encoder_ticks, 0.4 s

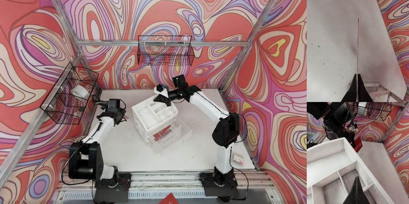R joints 29 116 111 -39 -50 -45, 390 58 269, 4 90 -44, 99 2 12, 0. L joints -4 82 55 -27 -5 -61, 375 299 135, 61 6 -79, 70 -51 50, 2. Camera -123 75 879, 63 -1 -77, -1 -100 0
2379,3368,3307,1602,1485,1536,0,2003,2979,2679,1746,1988,1350,2

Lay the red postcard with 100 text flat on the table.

2377,3384,3292,1573,1503,1531,0,2037,3092,2710,1895,2003,1297,0
